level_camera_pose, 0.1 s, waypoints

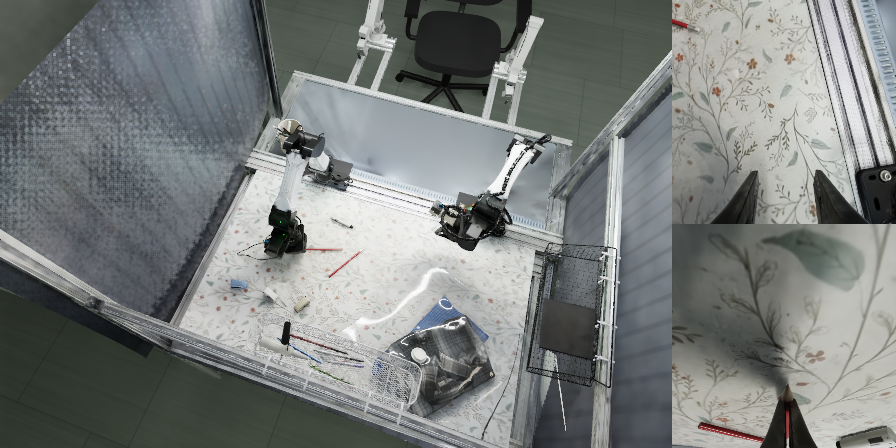R -116 1424 616, 27 96 0, -2 0 100, 4. L 362 1323 648, -50 82 27, 48 0 88, 38. Camera 1448, 0 89 45, 100 0 0
R471856404527596500498500600004 L591831412450582527548500588038

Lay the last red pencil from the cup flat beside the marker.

R471858404529596500497500600000 L591831412450582527547500588038
